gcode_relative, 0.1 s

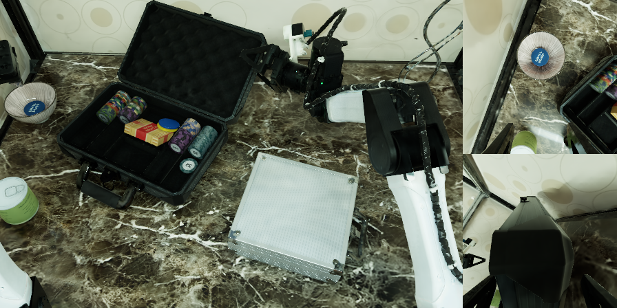R 602 -19 114, 49 87 -8, 45 -33 -83, 93. L 420 460 198, 36 14 -92, 35 -94 -1, 58. Camera -130 0 719, 61 3 -79, 4 -100 0

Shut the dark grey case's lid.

T1 G91 G1 X-2.8 Y1.9 Z6.9 A-1.0 B-2.0 C0.3 S78.0
T2 G91 G1 X0.0 Y0.0 Z0.0 A0.0 B0.0 C0.0 S57.8
